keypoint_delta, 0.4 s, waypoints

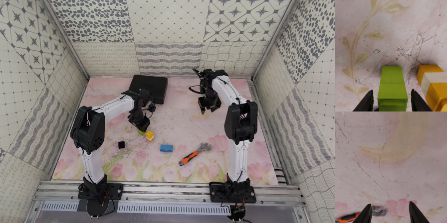R 196 791 546, 1 100 -4, 98 -1 19, 52. L -165 844 479, -1 100 -2, 75 -1 -66, 52. Camera 898, -2 82 57, 100 2 0

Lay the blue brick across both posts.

R500500500495501499504501502 L502467502502501498495500505
